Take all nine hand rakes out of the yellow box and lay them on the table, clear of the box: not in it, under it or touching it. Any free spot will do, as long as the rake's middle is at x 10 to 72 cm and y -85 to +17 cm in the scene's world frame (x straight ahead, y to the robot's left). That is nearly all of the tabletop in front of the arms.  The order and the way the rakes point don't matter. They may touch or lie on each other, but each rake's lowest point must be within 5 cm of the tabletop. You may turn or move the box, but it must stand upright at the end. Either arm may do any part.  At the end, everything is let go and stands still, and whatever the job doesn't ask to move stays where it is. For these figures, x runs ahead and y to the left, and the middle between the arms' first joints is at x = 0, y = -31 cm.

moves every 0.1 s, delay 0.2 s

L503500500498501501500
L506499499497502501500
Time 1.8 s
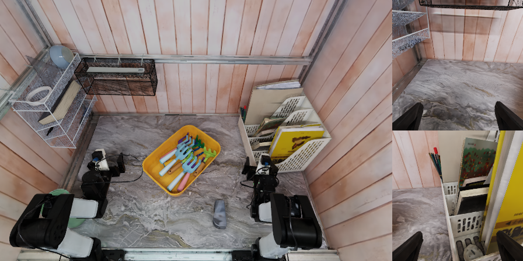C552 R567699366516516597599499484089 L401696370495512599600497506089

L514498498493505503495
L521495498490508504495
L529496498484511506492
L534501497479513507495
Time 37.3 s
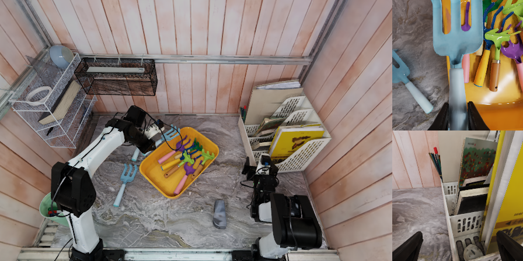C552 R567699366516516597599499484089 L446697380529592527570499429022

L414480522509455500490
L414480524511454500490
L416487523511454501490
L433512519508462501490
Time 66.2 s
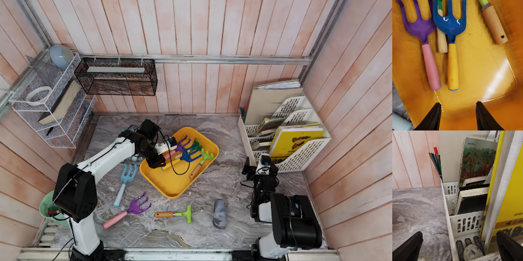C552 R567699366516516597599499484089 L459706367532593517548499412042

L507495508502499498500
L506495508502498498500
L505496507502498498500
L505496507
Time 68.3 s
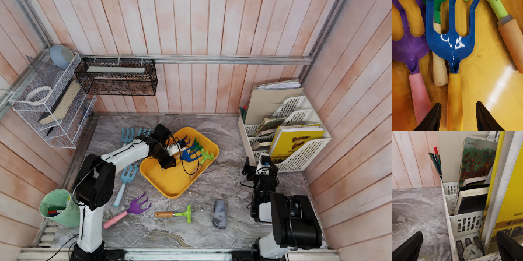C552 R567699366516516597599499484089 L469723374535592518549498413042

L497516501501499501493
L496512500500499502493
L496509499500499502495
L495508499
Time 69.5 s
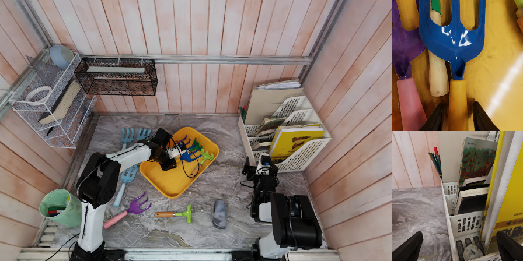C552 R567699366516516597599499484089 L469729375535592520550500413035

L499502499
L499502498
L499501499
L499501499
L499501499
L499501499
L499501498
L499501498
L499501498499500500465
L499501498499500500465
L499501498499500500479
L499501498499500500479
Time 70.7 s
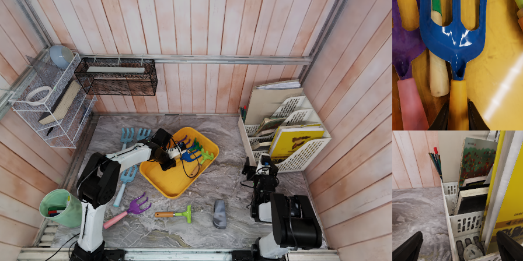C552 R567699366516516597599499484089 L469729375535592521550501413022

L499501498499500500479
L499492498
L499483498
L498463498
L496444497
L492422501
L490404506504500497490
L481404511507501495490
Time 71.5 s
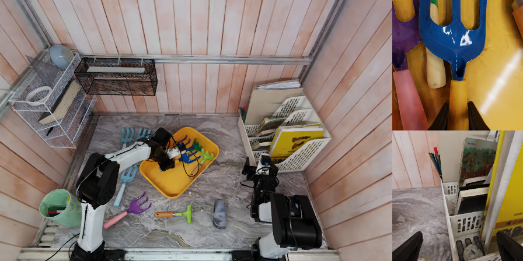C552 R567699366516516597599499484089 L467726372531594515550497414022

L468416508507501495490
L467441502505502496490
L474460499503503497490
L491469500504504496490
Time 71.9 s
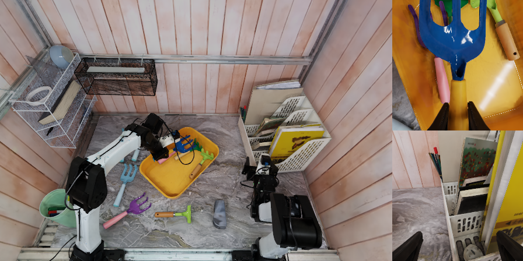C552 R567699366516516597599499484089 L460706375531594517553498415022

L502470502506505495490
L507469506508504494490
L508468508509504493490
L508468509509503493490
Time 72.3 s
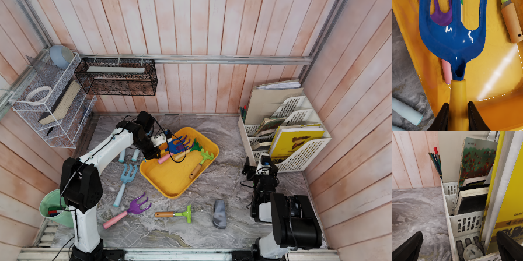C552 R567699366516516597599499484089 L453705373528595513553496415022

L508468509509503493490
L508470509509502494490
L506476507507502495490
L503488505504501497490
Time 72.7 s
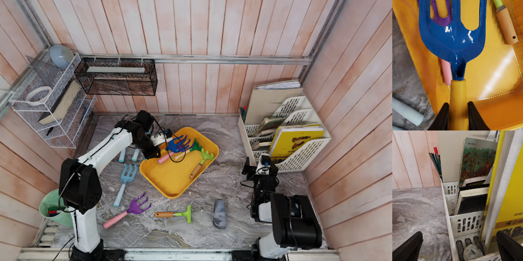C552 R567699366516516597599499484089 L454701374531594515551497414022

L501499503
L500505501
L500506501
L499506501
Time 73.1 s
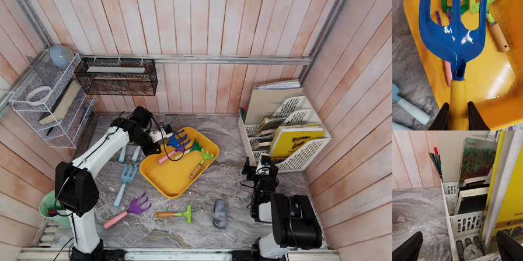C552 R567699366516516597599499484089 L455695375535592519549499413022

L499506500
L499506500
L499506499
L499506499
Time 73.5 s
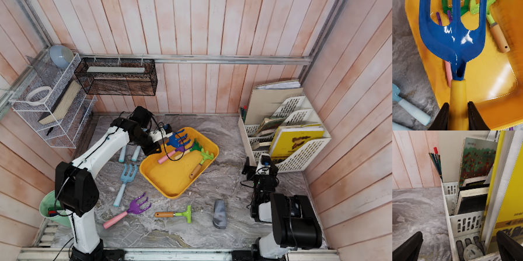C552 R567699366516516597599499484089 L455695375536591520549500413022

L499506499
L499506499
L490505499499495501490
L481505498499491501490
L458502498501479500490
L438492499504469500490
L420480501508458500490
L413472506511452500490
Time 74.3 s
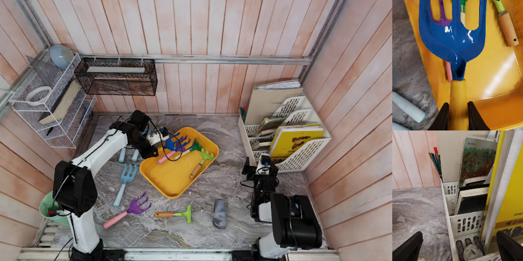C552 R567699366516516597599499484089 L451701374533593518555496416022

L411474506512449500490
L409481505510447500490
L410491503508448500490
L411497502508449500490
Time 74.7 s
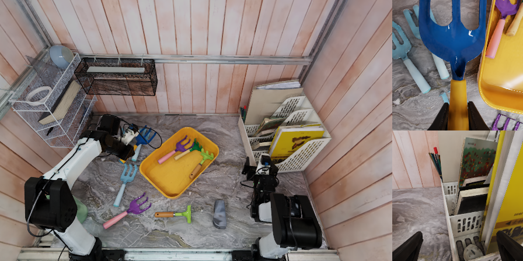C552 R567699366516516597599499484089 L420698373519591536589499454022

L426517502507458501490
L441533502506466502490
L465547504505479502490
L482555509504488502490
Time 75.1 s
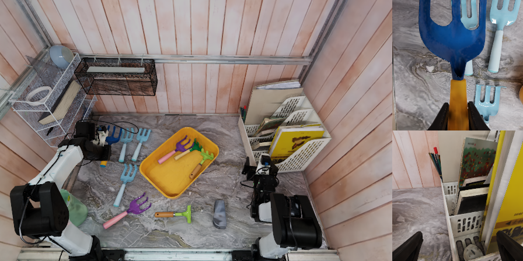C552 R567699366516516597599499484089 L393704372500591542600499501022

L491550511504494502490
L493540513505496503490
L493522514507497503490
L493511515508497503490
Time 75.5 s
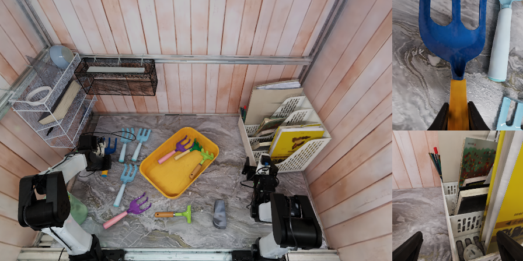C552 R567699366516516597599499484089 L388721370496592539599499513022

L494504512506497503490
L495501509504498503490
L496500506503498503490
L496501504502498502490
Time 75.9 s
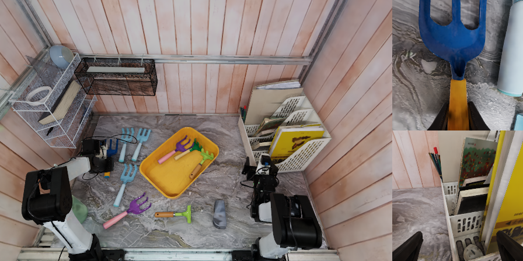C552 R567699366516516597599499484089 L388729372495590542599499513022

L496500502501498502504
L496499501500498502500
L497499501500498502522
L497499501500498502521
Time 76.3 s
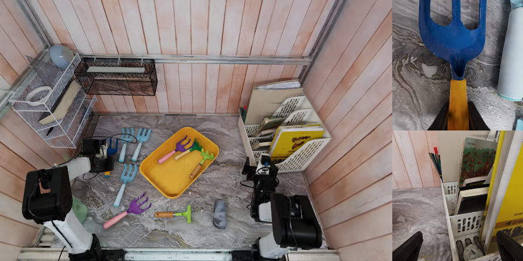C552 R567699366516516597599499484089 L388729373495590544599499513022

L497499501500498502514
L497499501500498502500
L496499500500498502500
L496499501
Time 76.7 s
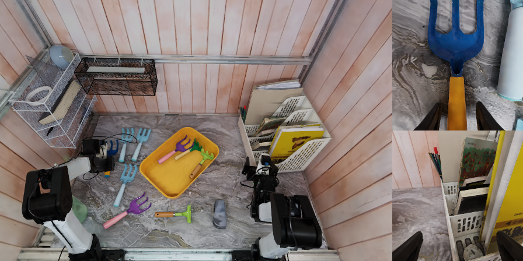C552 R567699366516516597599499484089 L387729373495590544599499513042

L497499501
hold
hold
hold
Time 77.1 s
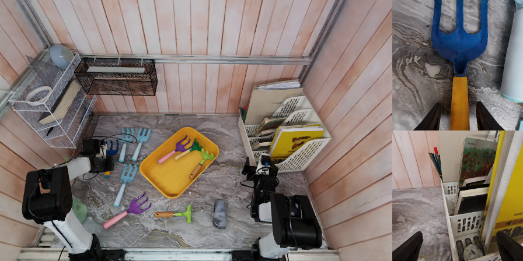C552 R567699366516516597599499484089 L387729373493590544599500515043

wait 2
L500491501
L500483501
L502461501
L504440500
